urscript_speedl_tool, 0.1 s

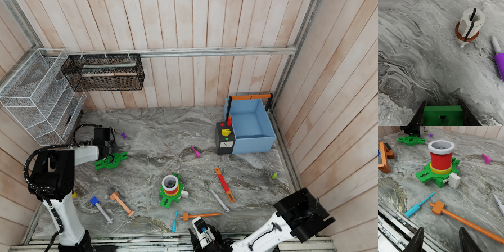R 5 828 188, -48 43 76, 84 0 54, 47. L -439 883 585, -25 77 59, 92 0 39, 38. Camera 903, -2 78 63, 100 3 0

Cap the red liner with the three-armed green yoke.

speedl(in_tool([0.000, 0.000, 0.000, 0.00, 0.00, 0.00]), a=5) # right
rq_move(123) # right
speedl(in_tool([0.000, 0.000, 0.000, 0.00, 0.00, 0.00]), a=5) # left
rq_move(255) # left
